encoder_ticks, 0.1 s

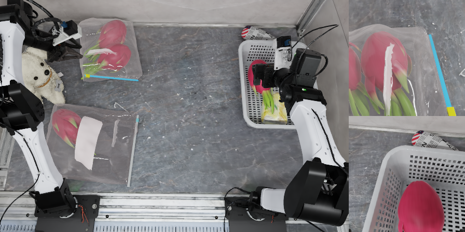R joints -9 82 59 -16 -13 -11, 424 -338 194, 78 10 -61, 12 -99 -1, 92. L joints 12 136 139 -89 45 91, 480 290 183, 20 -67 -71, -98 -20 -8, 34. Camera -49 -31 909, 38 0 -92, 1 -100 1
1944,2986,2725,1869,1895,1921,92,2189,3594,3629,1033,2560,3085,34

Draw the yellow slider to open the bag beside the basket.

1944,2986,2725,1869,1895,1921,93,2179,3608,3639,1048,2558,3072,36
